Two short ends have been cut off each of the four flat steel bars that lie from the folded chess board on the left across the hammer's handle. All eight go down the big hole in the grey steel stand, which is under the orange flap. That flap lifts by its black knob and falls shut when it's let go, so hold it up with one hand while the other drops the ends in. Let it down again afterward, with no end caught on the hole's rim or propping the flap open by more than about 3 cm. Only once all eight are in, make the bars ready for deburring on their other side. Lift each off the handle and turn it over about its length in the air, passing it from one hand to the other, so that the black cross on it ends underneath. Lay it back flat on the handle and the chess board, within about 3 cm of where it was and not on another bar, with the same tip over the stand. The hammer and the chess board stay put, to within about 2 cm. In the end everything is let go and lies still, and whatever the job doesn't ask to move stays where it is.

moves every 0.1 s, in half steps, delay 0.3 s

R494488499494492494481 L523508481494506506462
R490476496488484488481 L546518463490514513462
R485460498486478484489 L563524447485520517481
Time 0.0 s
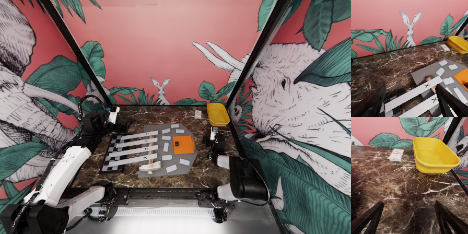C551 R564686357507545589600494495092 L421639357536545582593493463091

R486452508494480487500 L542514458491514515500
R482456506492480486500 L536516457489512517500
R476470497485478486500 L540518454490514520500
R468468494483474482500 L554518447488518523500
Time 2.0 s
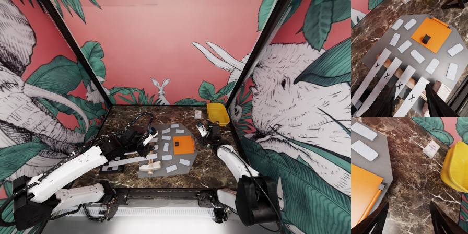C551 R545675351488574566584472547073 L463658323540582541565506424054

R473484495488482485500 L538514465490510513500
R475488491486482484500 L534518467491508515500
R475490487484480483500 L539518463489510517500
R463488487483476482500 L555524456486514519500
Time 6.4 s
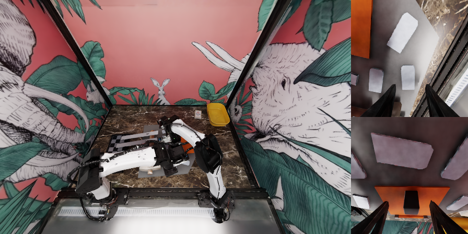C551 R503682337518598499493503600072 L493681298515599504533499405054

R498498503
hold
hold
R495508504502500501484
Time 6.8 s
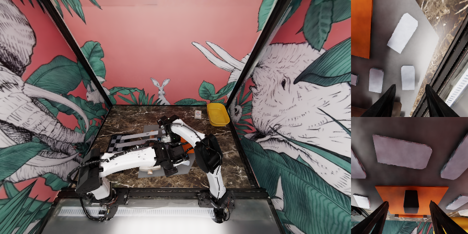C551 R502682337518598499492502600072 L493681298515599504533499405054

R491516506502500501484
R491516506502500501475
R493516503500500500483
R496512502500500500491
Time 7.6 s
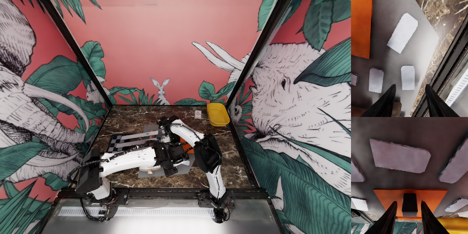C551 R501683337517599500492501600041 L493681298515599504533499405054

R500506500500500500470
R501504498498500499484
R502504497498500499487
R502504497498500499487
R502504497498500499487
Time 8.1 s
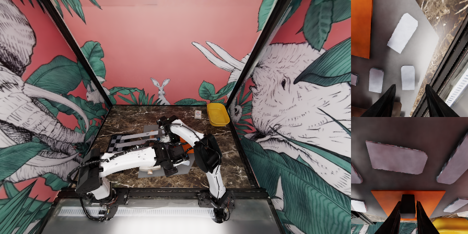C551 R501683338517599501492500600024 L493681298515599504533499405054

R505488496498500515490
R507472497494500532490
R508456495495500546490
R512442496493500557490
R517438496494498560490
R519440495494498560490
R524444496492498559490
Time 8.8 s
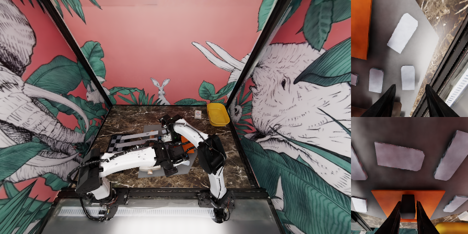C551 R501681338505600500492500600024 L493681298515599504533499405054

R528446496492498559490
R530448497492498559490
R534450498494498560490
R537454497495498558490
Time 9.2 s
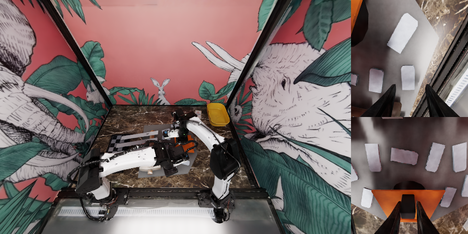C551 R504672338476597498492500600024 L493681298515599504533499405054

R539458498495500558490
R540462499495500558490 L500500504
R543466499494500555490 L498502511
R542472497493498552490 L499516509
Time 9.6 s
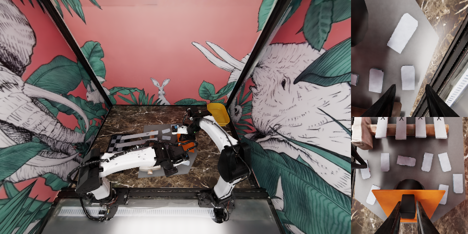C551 R510664339446584495492501600024 L493681298515599504533499405054

R539478498495498546490 L501526506
R533482499496500540490 L501534498
R523490498498500527490 L496534495
R518494497498500522490 L493530496
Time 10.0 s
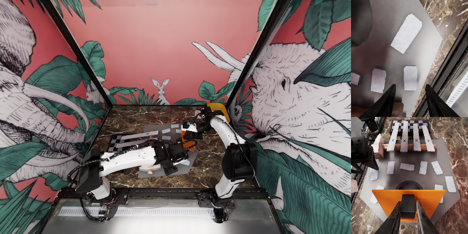C551 R517660339426566493491501600024 L493681300516599505534499406054

R515496498497500520490 L495524497
R518494497496500521490 L493524496
R520494498498500522490 L491524495
R520496498496498521490 L491524495
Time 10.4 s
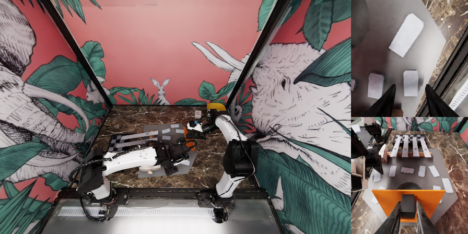C551 R520658340419558493492501600024 L493684300516599505534499406054

R515496498497498520490 L491524495
R511498497497498512490 L491520495
R504500498499498506490 L491518495
L491516495
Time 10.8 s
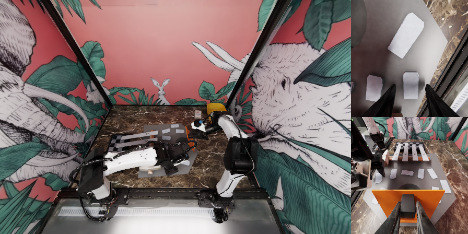C551 R523657340412547493492500600024 L494685300517598505534499406054

L490516494
L489516495
L491514495
L495508497
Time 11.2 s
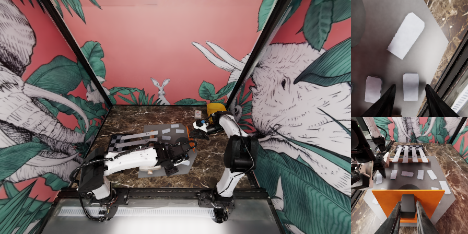C551 R524657340411545493492500600024 L494686300517598505534499406054

L498504499
L498504499
L498504499
L498504499
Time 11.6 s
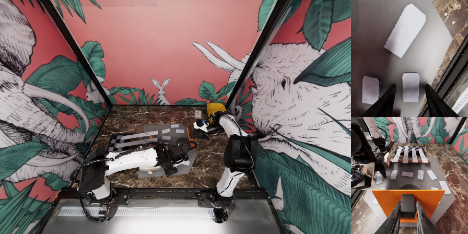C551 R524657340411545493492500600024 L493687299515599504533499406054

L498504499
L498504499
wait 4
L498502499500500500481
L500500500500500500481
L499500497498500499460
L498500496497500501464
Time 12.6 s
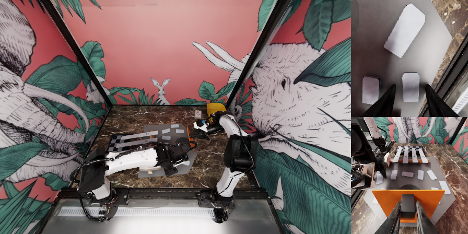C551 R524657340411545493492500600024 L493687300516599505533500406045

L496500495499500502472
L496500495499500502472
L496500495499500502472
L496462495
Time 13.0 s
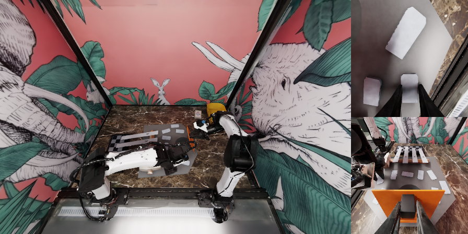C551 R524657340411545493492500600024 L493687300516599505533500406029

L496424495
L510394522501506487490
L527374552507512469490
L535394576510514461490
L536410586512516458490
L546422582512518458490
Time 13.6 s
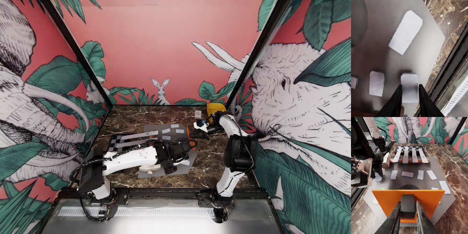C551 R524657340411545493492500600024 L493681301515599503532498405029

L554432583514520455490
L563438588515520453490
L563450588517518454490
L564464591516518456490
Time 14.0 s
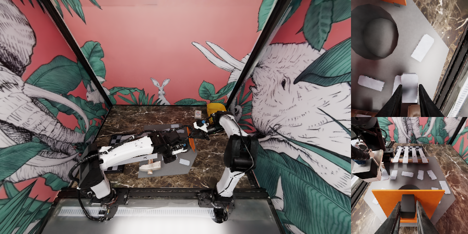C551 R524657340411545493492500600024 L495675313528596503527495404029

L565468589517520454490
L565466585517518454490
L558458566517516461490
L553460551516514463490
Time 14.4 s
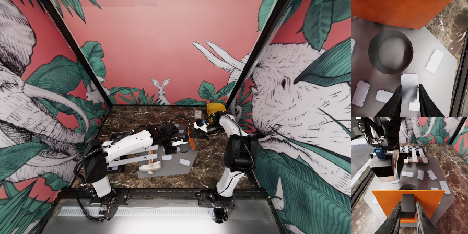C551 R524657340411545493492500600024 L499675325542591503521494402029

L549464542517514466490
L543470541516512467490
L533480537513508471490
L529482532510508476490
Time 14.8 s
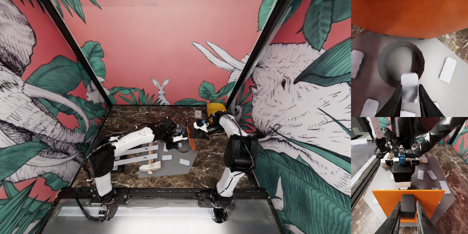C551 R524657340411545493492500600024 L503678333553585502515493401029

L529478530512506477490
L530474528512506477490
L526472526511506479490
L525474527511506479490
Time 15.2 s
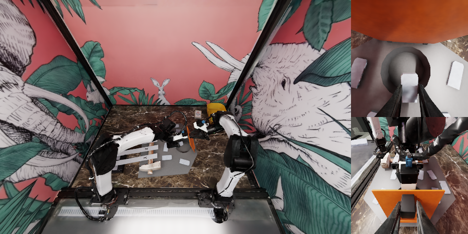C551 R524657340411545493492500600024 L505681337559581502512494401029

L522474525512504481490
L521470520509504485490
L520466517508504486490
L520464517508504486490
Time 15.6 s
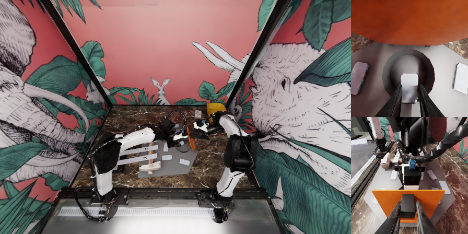C551 R524657340411545493492500600024 L507683339563577502510495401029

L520462517508502486490
L519460519510502487490
L517462518510502487490
L515466514508500491490
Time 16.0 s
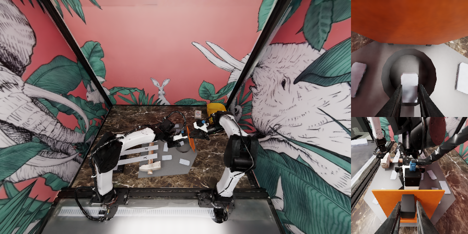C551 R524657340411545493492500600024 L507684339564577501508495400029

L511474509505500491490
L505482503
L500488500
L500490500
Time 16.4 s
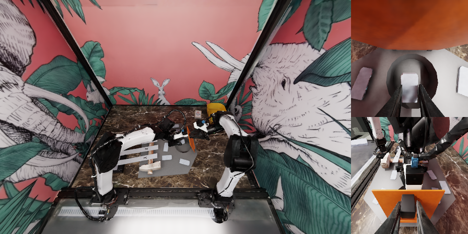C551 R524657340411545493492500600024 L509681340567574503508497400029

L500490500
L500490500
L500490500
L500490500
L500492500
L501494498
hold
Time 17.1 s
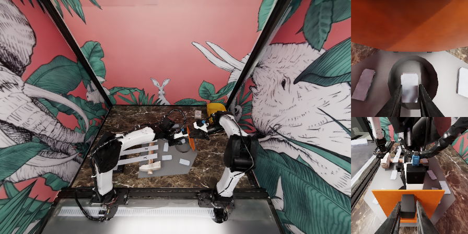C551 R524657340411545493492500600024 L509680341568573504508498400029

hold
L499504497
L499508494
L499510494
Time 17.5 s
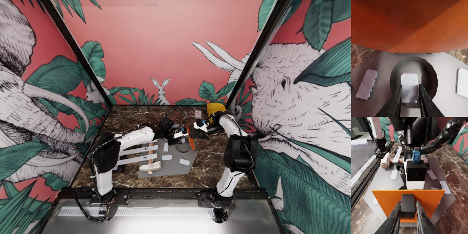C551 R524657340411545493492500600024 L509678341569572505508499400029

L498510496
L498508496498500503519
L498508496498500503519
L498508496498500503517
L497508498
L496508500
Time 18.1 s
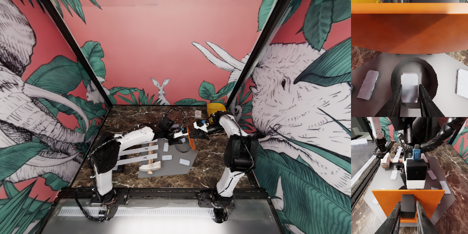C551 R524657340411545493492500600024 L509678341569572505508499400038

L497508498
L469486490499500502507
L442466480499500502507
L430454457500504507500
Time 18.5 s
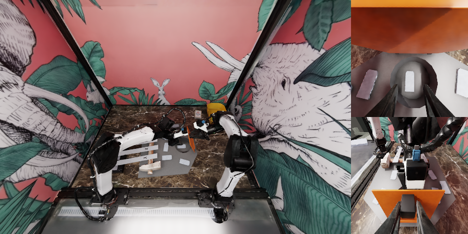C551 R524657340411545493492500600024 L509678341569572504508499400046

L434444447504508509500
L453458450504510509500
L468488433502516520500
L477510420501520529500
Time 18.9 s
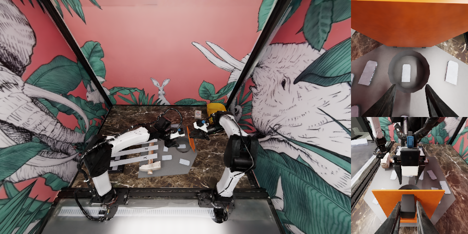C551 R524657340411545493492500600024 L502673337567574504508498400053

L485516422501520529500
L495516424504522531500
L507514431507520530500
L511510448509518527500
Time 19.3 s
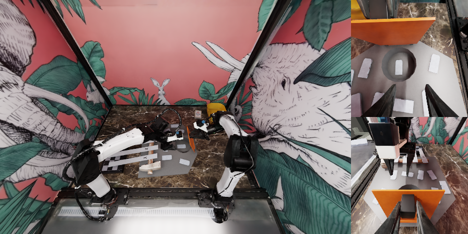C551 R524657340411545493492500600024 L499669327562578499501498400053

L528524454508518529500
L537546464505520534500
L533556473505516534500
L532560482505516534500
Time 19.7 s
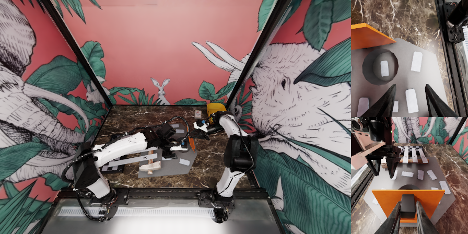C551 R524657340411545493492500600024 L502669314552585494489500401053

L530554490504516531500
L533546499506516528500
L523546500506514525500
L504546498503510521500
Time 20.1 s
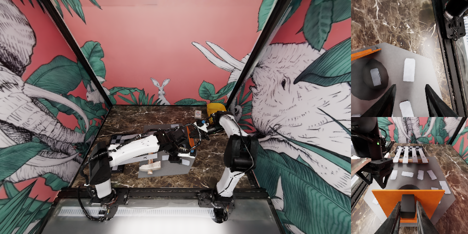C551 R524657340411545493492500600024 L511675309539592491479499402053

L493546500502506515500
L489542503503504511500
L493542503502502508500
L493544503502502508500
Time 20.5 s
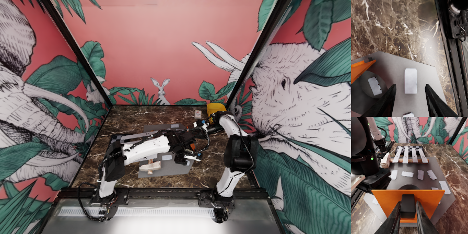C551 R524657340411545493492500600024 L515679308532594490474499403053

L493544503500502507500
L495546504500502507500
L495550504500502507500
L495544504500502507500
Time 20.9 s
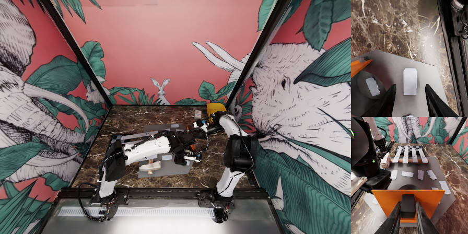C551 R524657340411545493492500600024 L514681308531595490474499404053

L494538501500502507500
L496532502500502507500
L494532501500502507500
L493532503500502507500
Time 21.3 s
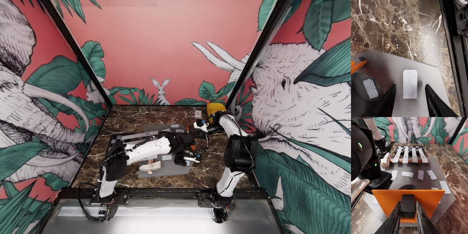C551 R524657340411545493492500600024 L514683308531595490474499404053

L493530503500502507500
L494528501500502507500
L496518500
L497506501
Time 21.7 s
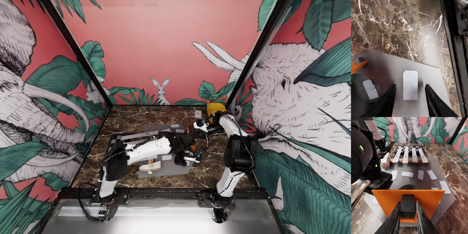C551 R524657340411545493492500600024 L514684308530595490474498404053

L497506501
L497506501
L497506501
L497506501
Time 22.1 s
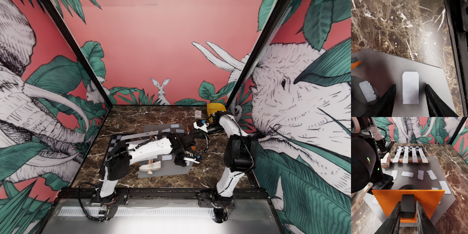C551 R524657340411545493492500600024 L514687309529595490473498404053

L497506501
L497504498
L497504498
L498504499
L497504501
L497504501
L498502499500500500482
L500498500500500500482
L498498496497500501460
L498498496497500501464
L499498494497500501471
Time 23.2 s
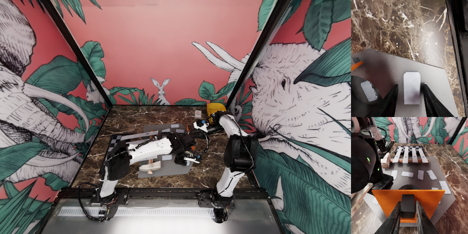C551 R524657340411545493492500600024 L515687309529595492473500404036

L499498494497500501471
L498498496497500501471
L496460495
L496422495
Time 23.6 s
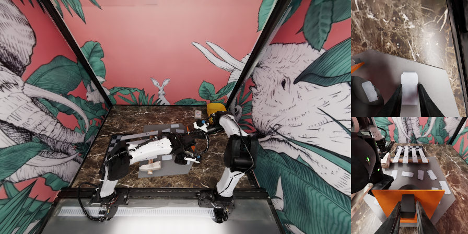C551 R524657340411545493492500600024 L515687309530595492473500404029

L483392513497490486490
L472372534498480468490
L464386558496474460490
L473394582499470452490
L498408583503474450490
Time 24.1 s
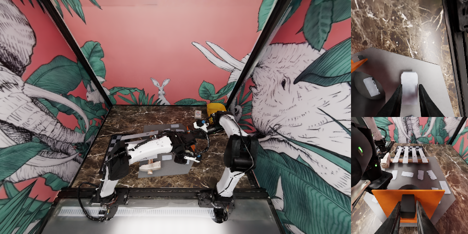C551 R524657340411545493492500600024 L511682310527596490475497403029

L510438579502478452490
L520452574503482450490
L522454594507476450490
L519448599512472458490
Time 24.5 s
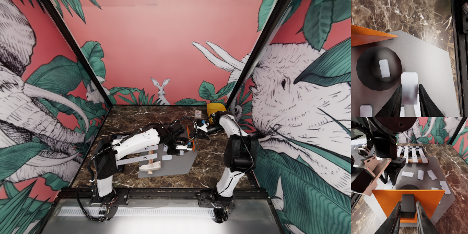C551 R524657340411545493492500600024 L504676320539592491487496401029

L520452609516464463490
L518460615518458464490
L520466620519454465490
L516468625519452469490
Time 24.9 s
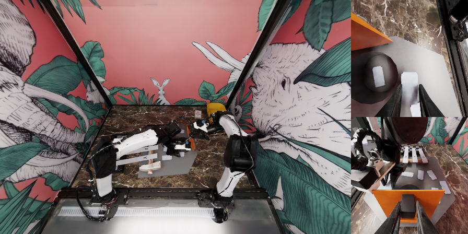C551 R524657340411545493492500600024 L506679318550584482483489402029

L513468628519448474490
L508468632516446477490
L506470635515444479490
L505472637514442481490
